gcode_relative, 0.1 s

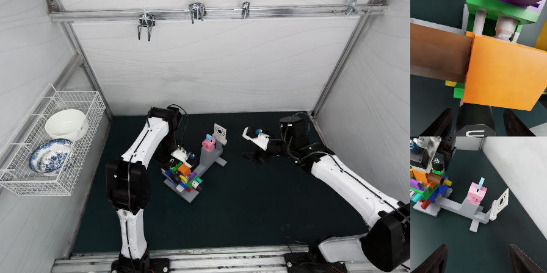R 345 -89 247, 49 70 -52, 87 -41 28, 71. L 351 204 149, -5 2 -100, -87 48 5, 62. Camera -129 82 875, 64 -2 -77, -4 -100 -1

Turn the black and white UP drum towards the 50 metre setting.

T1 G91 G1 X0.0 Y0.0 Z0.0 A0.0 B0.0 C0.0 S71.9
T2 G91 G1 X0.0 Y0.0 Z0.0 A0.0 B0.0 C0.0 S62.8
